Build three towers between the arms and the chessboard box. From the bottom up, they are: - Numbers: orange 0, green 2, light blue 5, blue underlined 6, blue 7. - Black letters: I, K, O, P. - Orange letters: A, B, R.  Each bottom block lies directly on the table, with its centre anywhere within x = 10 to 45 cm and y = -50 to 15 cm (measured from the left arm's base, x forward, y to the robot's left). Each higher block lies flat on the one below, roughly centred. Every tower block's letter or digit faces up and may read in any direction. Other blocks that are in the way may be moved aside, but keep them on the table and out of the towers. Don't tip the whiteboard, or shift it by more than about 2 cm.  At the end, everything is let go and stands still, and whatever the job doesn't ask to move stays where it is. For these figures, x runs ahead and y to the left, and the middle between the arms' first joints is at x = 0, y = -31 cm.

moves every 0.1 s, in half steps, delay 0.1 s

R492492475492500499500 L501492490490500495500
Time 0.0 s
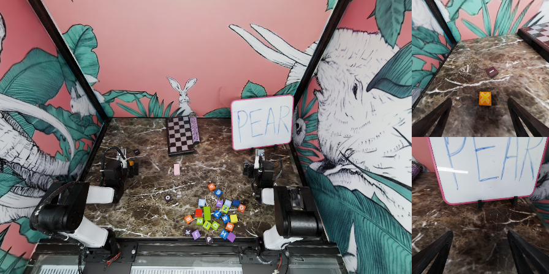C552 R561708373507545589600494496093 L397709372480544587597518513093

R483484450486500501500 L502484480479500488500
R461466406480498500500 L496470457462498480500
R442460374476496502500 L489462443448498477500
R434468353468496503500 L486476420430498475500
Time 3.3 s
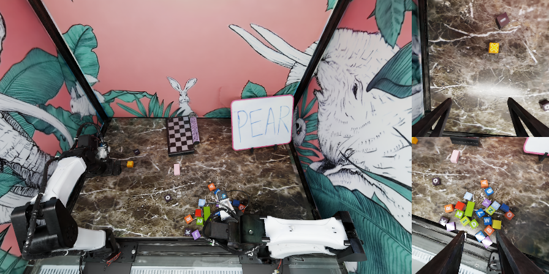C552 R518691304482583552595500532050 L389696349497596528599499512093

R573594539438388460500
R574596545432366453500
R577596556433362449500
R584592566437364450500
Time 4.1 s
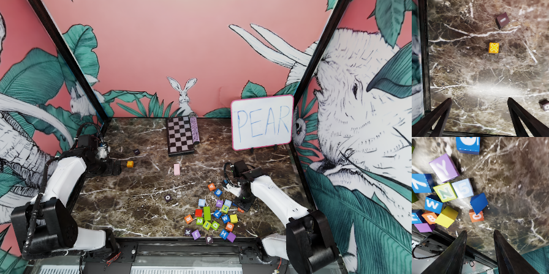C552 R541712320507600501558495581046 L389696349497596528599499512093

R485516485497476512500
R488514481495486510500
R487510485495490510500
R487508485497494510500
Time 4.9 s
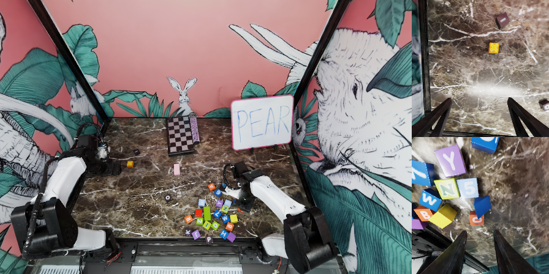C552 R541714320505600501547497588046 L389696349497596528599499512093

R494500495
hold
hold
hold
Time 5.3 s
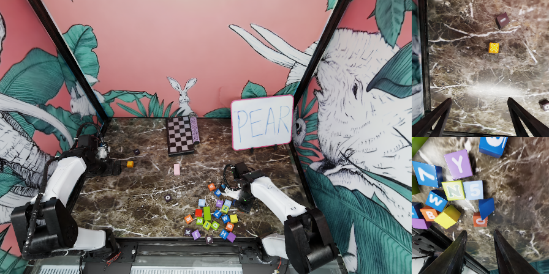C552 R540714319502600500546499589046 L389696349497596528599499512093

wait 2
R501516508
R502530518502500500500
R503542514
R503546510
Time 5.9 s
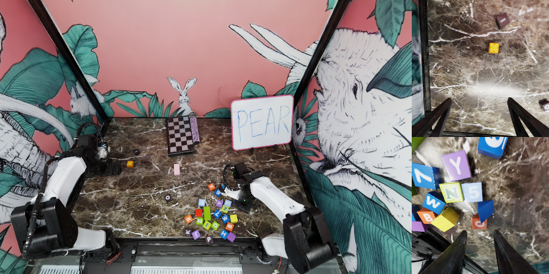C552 R540717320502600500546499589046 L389696349497596528599499512093

R502540504500500498500
R502534504
R502524502498500498500
R502518500
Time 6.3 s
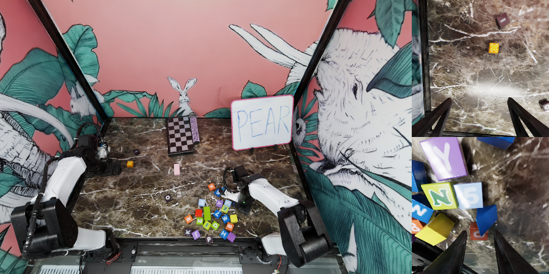C552 R540722319502600500546499589046 L389696349497596528599499512093

R502510500498500498474
R504508498496500498474
R502500502498500498486
R499494508500500498493
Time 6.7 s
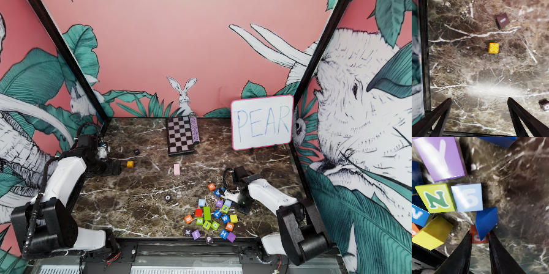C552 R540723320502600500546499589028 L389696349497596528599499512093

R504474496496502498493
R507456487492502495493
R505432490494502497490
R500416498
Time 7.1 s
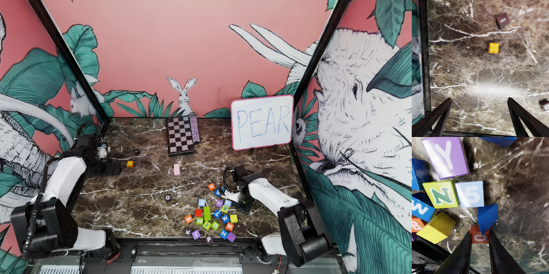C552 R540720319502600499546500589029 L389696349497596528599499512093

R492434519
R485456535494504495490
R471484576492504495490
R457500610494506495490
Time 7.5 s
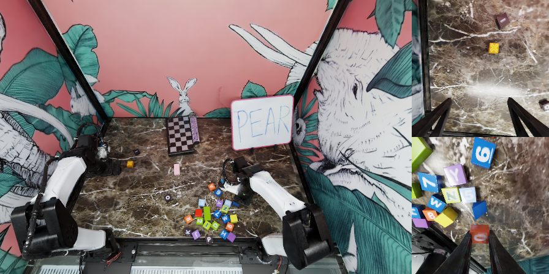C552 R538710326502600499546500589029 L389696349497596528599499512093

R447502638496506498490
R442498645500506498490
R444500641504506500490
R447504632506506501490
